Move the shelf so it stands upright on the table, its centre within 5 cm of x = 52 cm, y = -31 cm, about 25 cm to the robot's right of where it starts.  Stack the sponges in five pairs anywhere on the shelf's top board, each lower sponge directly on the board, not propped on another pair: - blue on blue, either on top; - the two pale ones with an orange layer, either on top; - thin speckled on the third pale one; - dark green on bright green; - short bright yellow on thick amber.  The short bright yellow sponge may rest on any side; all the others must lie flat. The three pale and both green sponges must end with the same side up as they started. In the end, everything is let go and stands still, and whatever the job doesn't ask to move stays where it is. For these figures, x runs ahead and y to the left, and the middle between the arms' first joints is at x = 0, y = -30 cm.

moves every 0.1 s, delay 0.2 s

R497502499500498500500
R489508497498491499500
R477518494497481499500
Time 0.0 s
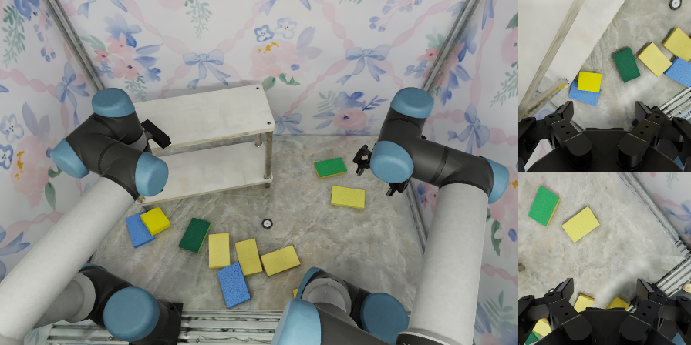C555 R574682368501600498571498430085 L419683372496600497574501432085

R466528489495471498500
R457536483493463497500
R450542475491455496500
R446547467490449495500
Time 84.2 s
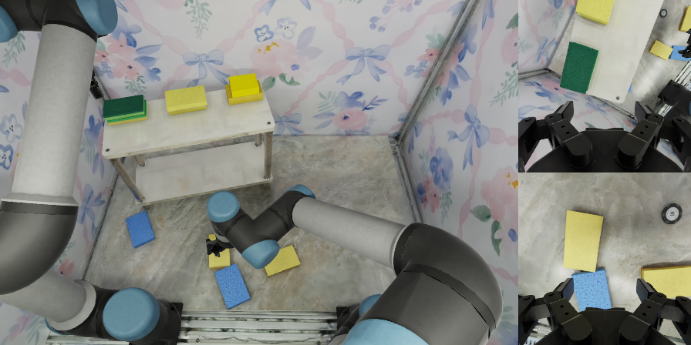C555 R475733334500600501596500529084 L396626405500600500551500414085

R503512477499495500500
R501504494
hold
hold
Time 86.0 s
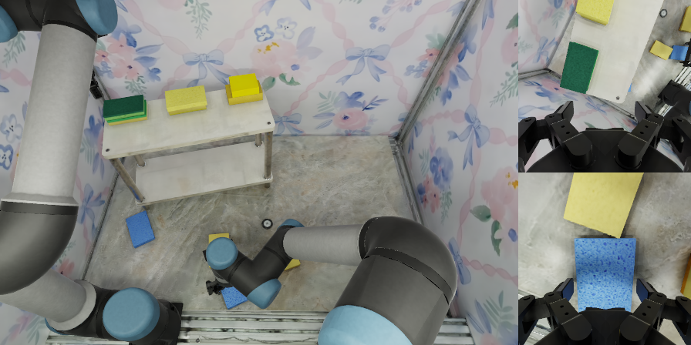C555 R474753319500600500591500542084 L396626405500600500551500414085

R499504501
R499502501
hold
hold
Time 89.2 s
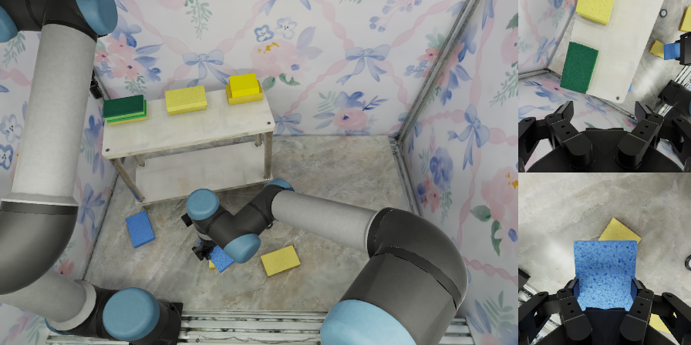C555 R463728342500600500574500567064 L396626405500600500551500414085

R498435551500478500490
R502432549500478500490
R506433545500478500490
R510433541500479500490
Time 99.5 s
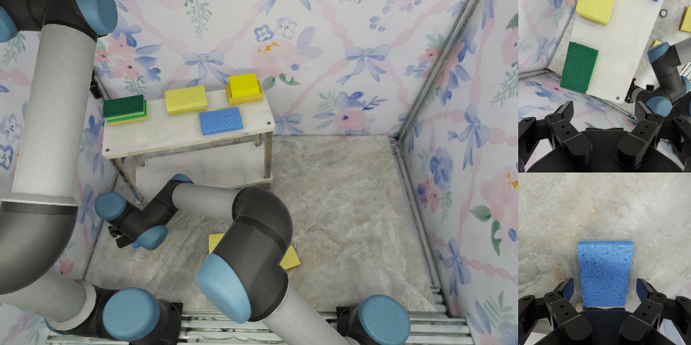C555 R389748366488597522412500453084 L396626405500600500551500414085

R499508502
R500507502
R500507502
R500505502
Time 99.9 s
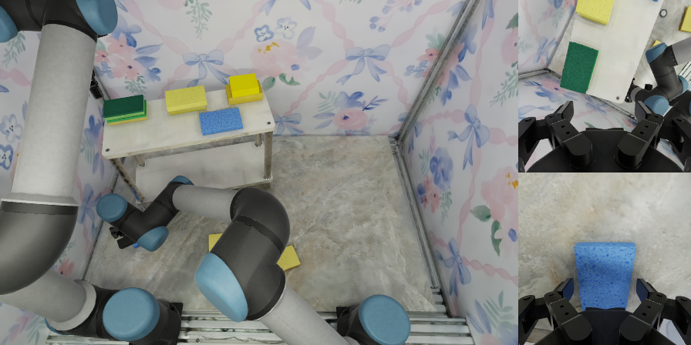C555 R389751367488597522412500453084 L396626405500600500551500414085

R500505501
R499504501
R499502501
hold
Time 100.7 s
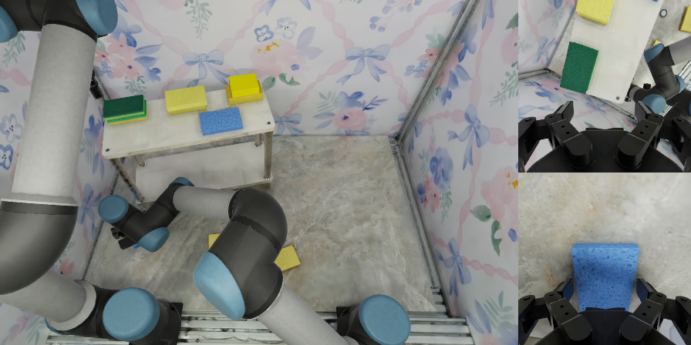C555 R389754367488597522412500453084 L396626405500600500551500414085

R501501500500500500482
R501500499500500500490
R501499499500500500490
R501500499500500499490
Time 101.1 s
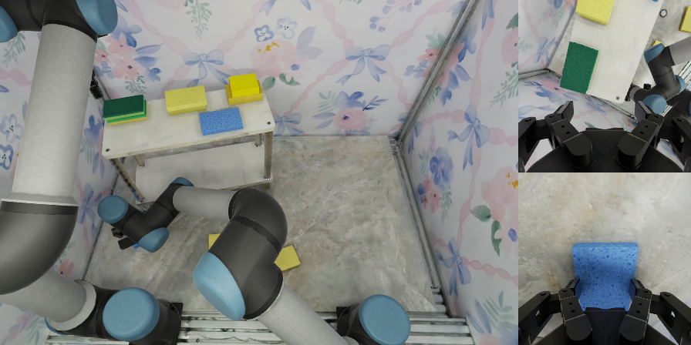C555 R389753367488597523412500453061 L396626405500600500551500414085

hold
R501494499
R501488499
R501483499
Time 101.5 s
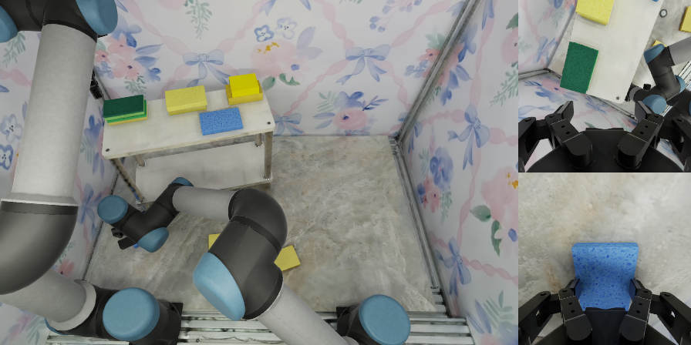C555 R389753367488597523412500453061 L396626405500600500551500414085

R500481500
R499485500
R499490500
R499494500
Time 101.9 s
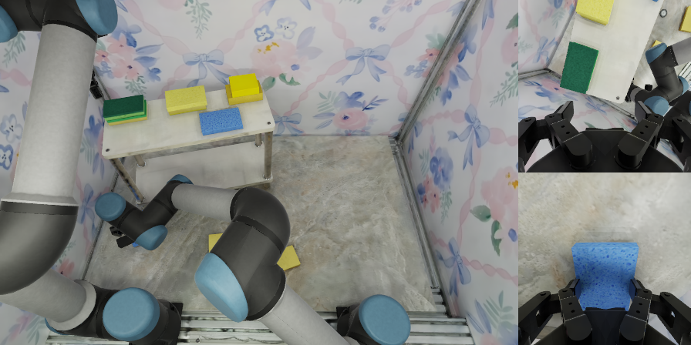C555 R389749367489597523412501453061 L396626405500600500551500414085

R499495500
R499495500
R499495500
R500496500
R500497500
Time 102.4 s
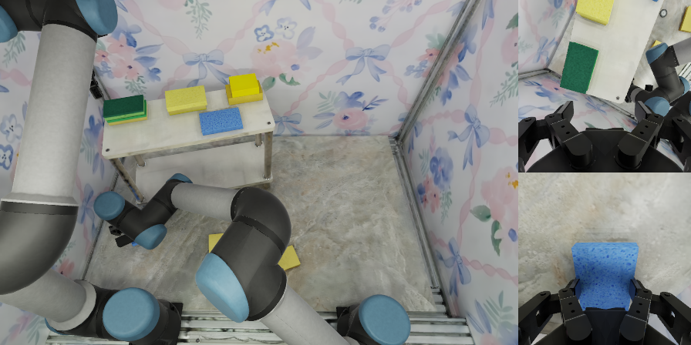C555 R389748367489597523412501453061 L396626405500600500551500414085

hold
hold
hold
R503493500500502500490
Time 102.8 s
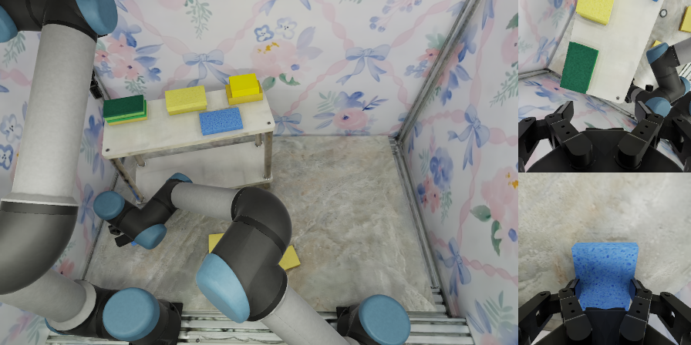C555 R389747367489597523412501453061 L396626405500600500551500414085

R511473499499507500490
R524445497498514500490
R540419494497520500490
R556401489497525500490
R571391483497529500490
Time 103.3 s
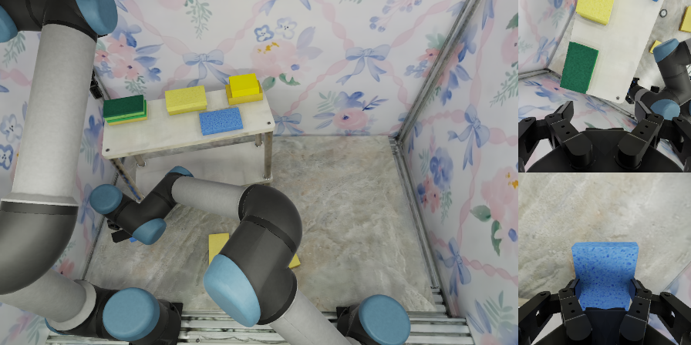C555 R394735366491597523407500463061 L396626405500600500551500414085

R583389475497532500490
R591396469498532500490
R594406463499531500490
R592421462499529499490
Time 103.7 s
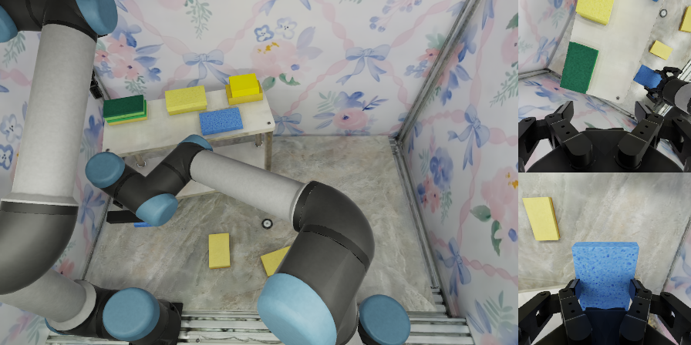C555 R420695359499598521400499499061 L396626405500600500551500414085

R582438464499525499490
R565456470500519499490
R541475481500512499490
R518491492500506500490
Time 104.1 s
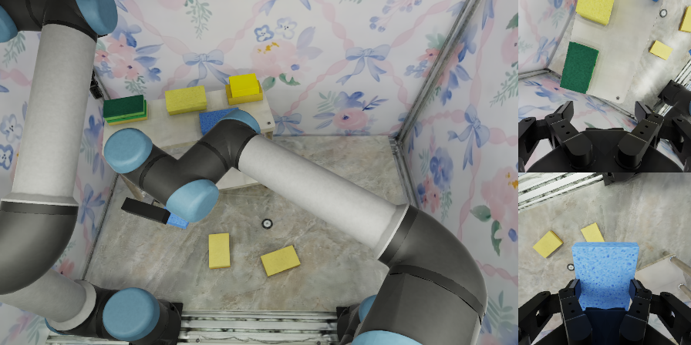C555 R452667345507598519406500534061 L396626405500600500551500414085

R504500499
hold
hold
hold
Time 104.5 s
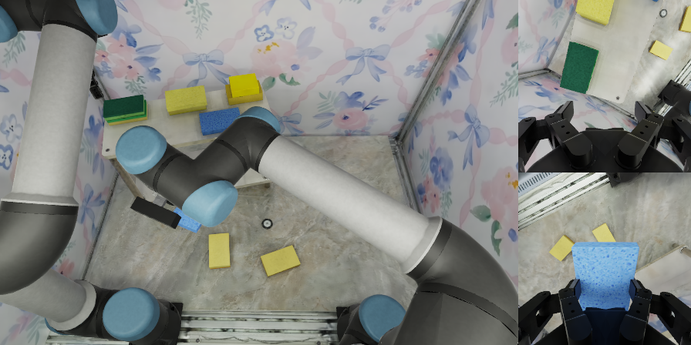C555 R459662341508598519409499541061 L396626405500600500551500414085

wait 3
R499500506500502499490
R496496521500508499490
R493490544500516499490
R491486566500524499490
R494484584501530499490
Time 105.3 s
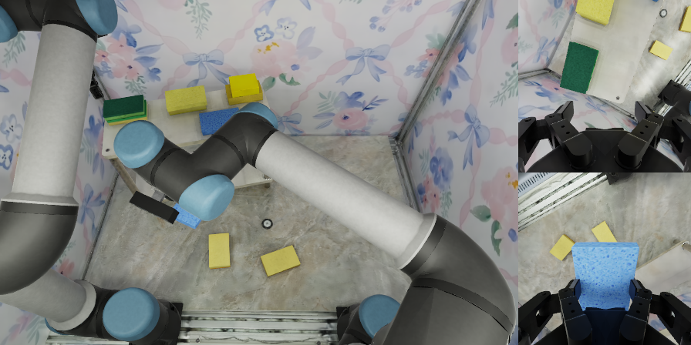C555 R458661346510598518411500546061 L396626405500600500551500414085

R499487595501534498490
R506490600502536498490
R513495599502535498490
R520499592502533498490
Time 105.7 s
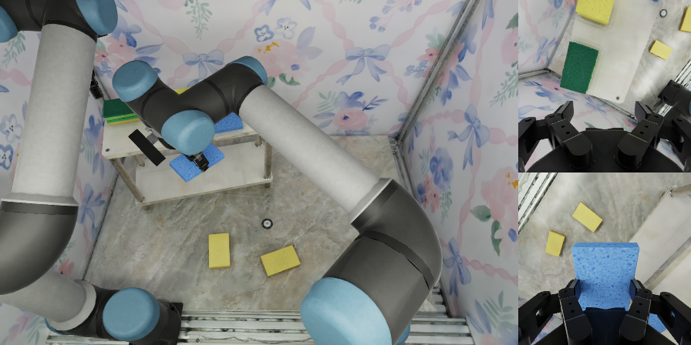C555 R457656376517598514435501576061 L396626405500600500551500414085

R523503580502528498490
R521503562502522498490
R515504539501514499490
R507502517500507499490
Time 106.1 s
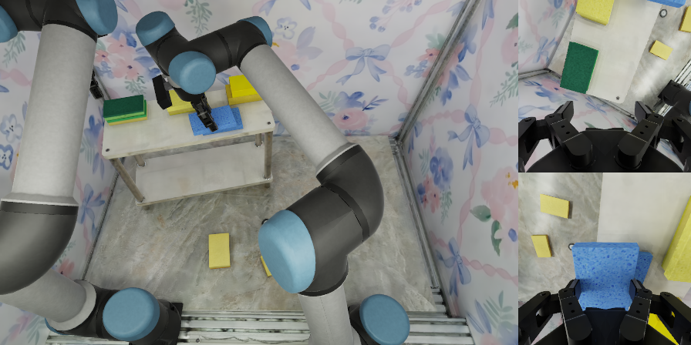C555 R464655407524597508470500595061 L396626405500600500551500414085

R502502504
hold
hold
hold
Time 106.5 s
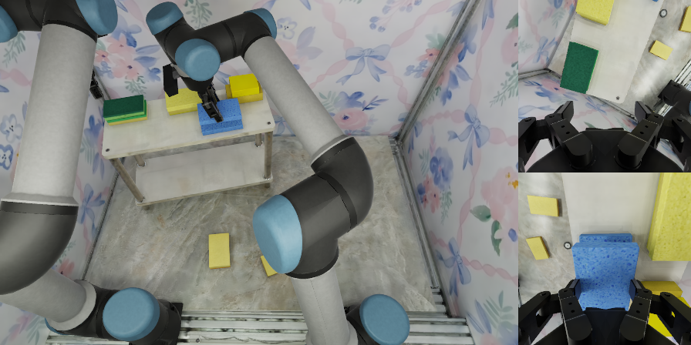C555 R467656414525597506479500598061 L396626405500600500551500414085

hold
R500505501
R500509501
R500509501
R500507500
R500506500501499500490
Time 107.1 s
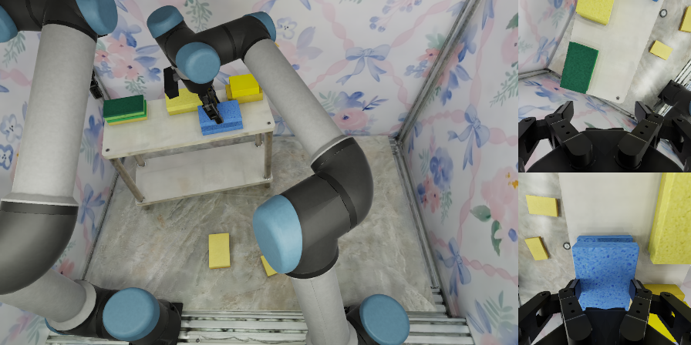C555 R467659415526596505479500598061 L396626405500600500551500414085

R500505500
R500503500
R501502499
R501502499500500501516
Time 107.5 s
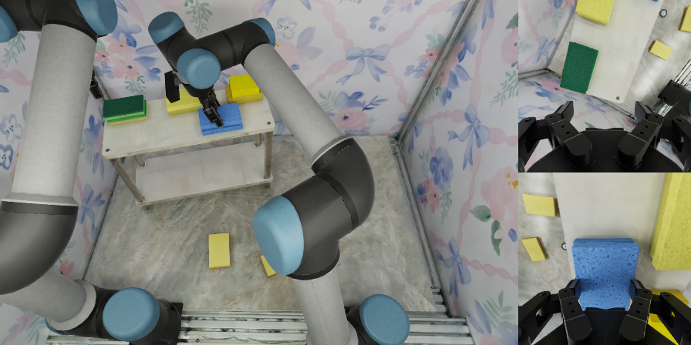C555 R467661415526596506478500598061 L396626405500600500551500414085

R501500499500500501516
R500498499500500500516
R500498499500500500509
R500498499
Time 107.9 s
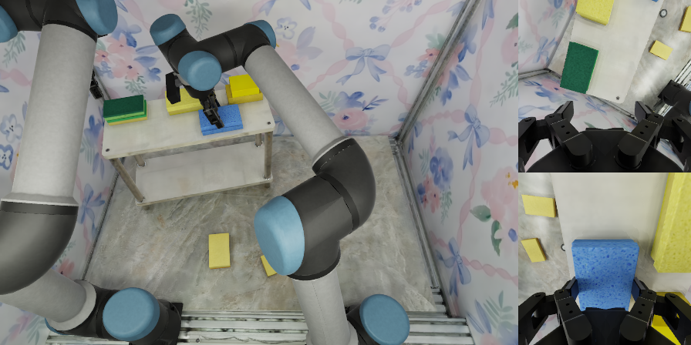C555 R467663415525597506478500598069 L396626405500600500551500414085

hold
R500493499500500500507
R500487500500500500507
R500484500500500500507
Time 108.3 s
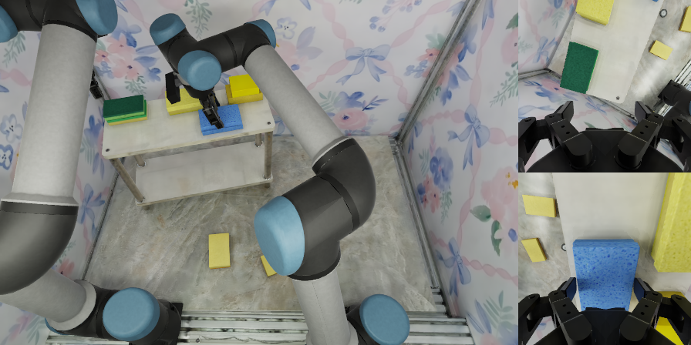C555 R467662415525597506478500598078 L396626405500600500551500414085

R500485500
R500492500
R500498501
R499502501
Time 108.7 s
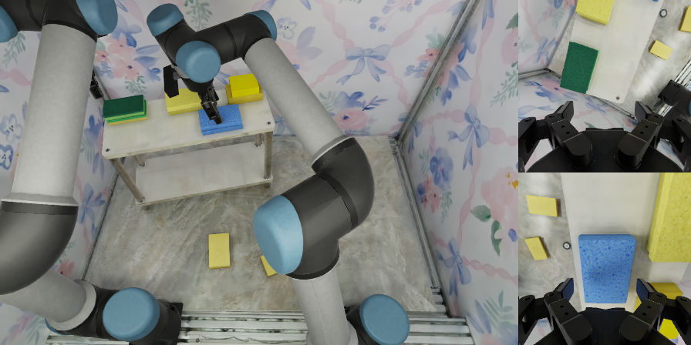C555 R467656414525597506478499598085 L396626405500600500551500414085

R499502501
R499502501
R500502501
hold
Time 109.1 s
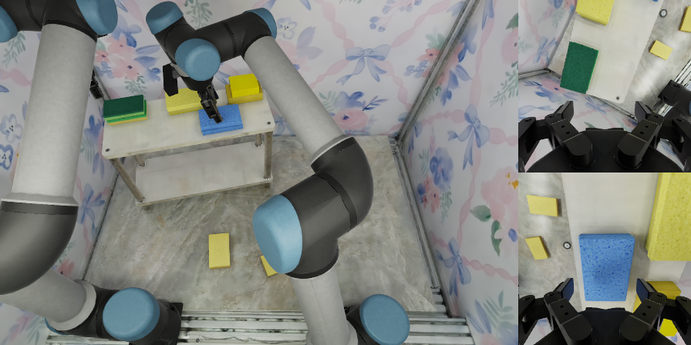C555 R467656414525597506478499598085 L396626405500600500551500414085

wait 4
R501500500501500501500
R502500501502503503500
R505499502504507506500
R508498503506511509500
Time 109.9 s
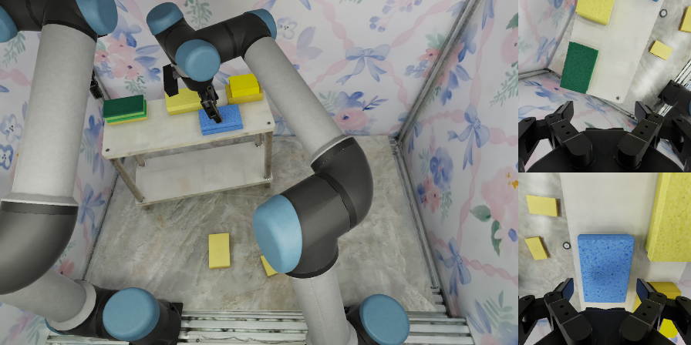C555 R467657415525597506479499598085 L396626405500600500551500414085

R512497502507514513500
R515498501508517516500
R517497500510519518500
R519497498511520519500
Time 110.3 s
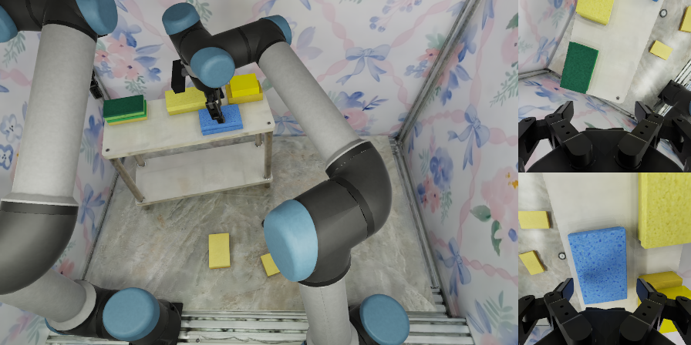C555 R470657416514598511493490599085 L396626405500600500551500414085

R521497495511521521500
R523498490511522523500
R524500486511521524500
R525500482511520524500
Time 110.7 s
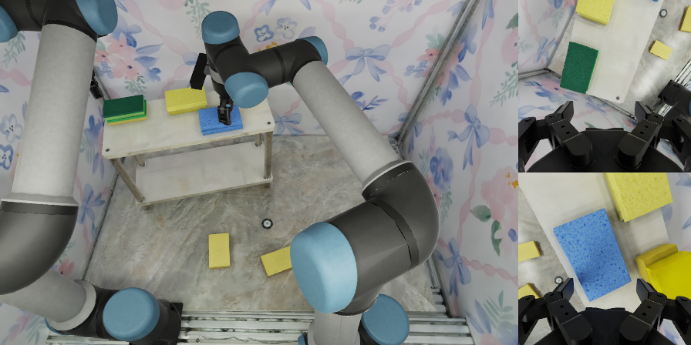C555 R477657415494597523523479595085 L396626405500600500551500414085

R524501479510519524500
R523503474510518524500
R522505471510516523500
R521506469509514522500
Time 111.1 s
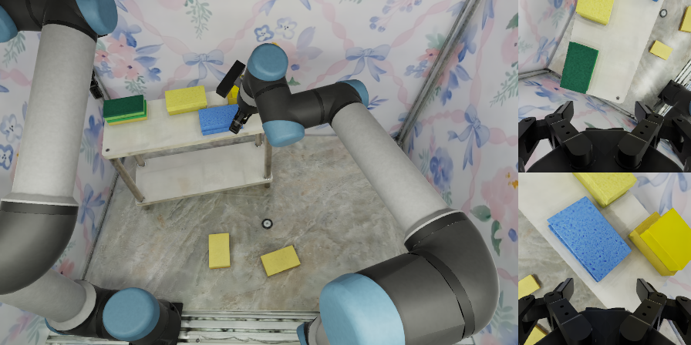C555 R486659409474588539552479583085 L396626405500600500551500414085

R518506469508512520500
R515507469507510518500
R512506471507508515500
R510506475505506512500
